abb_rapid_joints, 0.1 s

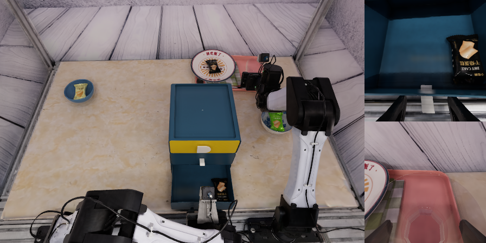R joints -3 132 73 38 -1 -1, 601 -341 47, 93 -5 -35, -5 -100 0, 86. L joints -101 125 88 -66 -44 -104, 53 -73 40, 71 3 -70, 0 -100 -5, 53. Camera -117 -8 747, 57 -2 -82, -3 -100 0
T_ROB_R: MoveAbsJ [-3.2,132.2,72.8,38.5,-1.3,-0.6], vmax, fine, tool0;
T_ROB_R: g_MoveTo 85.8;
T_ROB_L: MoveAbsJ [-100.9,125.2,88.5,-65.8,-43.6,-103.9], vmax, fine, tool0;
T_ROB_L: g_MoveTo 53.1;

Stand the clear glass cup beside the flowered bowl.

T_ROB_R: MoveAbsJ [-3.0,134.1,77.3,35.3,-1.2,-0.4], vmax, fine, tool0;
T_ROB_L: MoveAbsJ [-98.6,125.1,86.7,-62.1,-51.7,-102.2], vmax, fine, tool0;
T_ROB_L: g_MoveTo 52.5;
